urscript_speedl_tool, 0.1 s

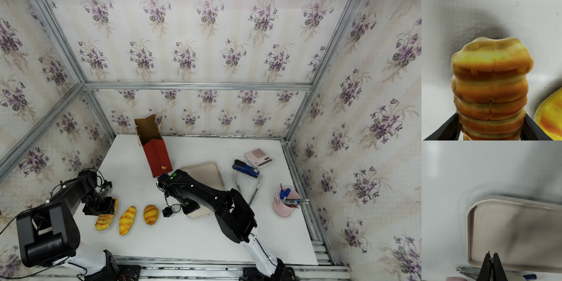R -69 803 342, 24 97 10, -41 1 91, 5. L -471 833 323, 1 100 -3, 100 -1 3, 57. Camera 873, 1 73 68, 100 -1 0

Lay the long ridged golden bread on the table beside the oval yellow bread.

speedl(in_tool([0.000, 0.000, 0.000, 0.00, 0.00, 0.00]), a=5) # right
rq_move(255) # right
speedl(in_tool([0.000, 0.000, 0.000, 0.00, 0.00, 0.00]), a=5) # left
rq_move(110) # left
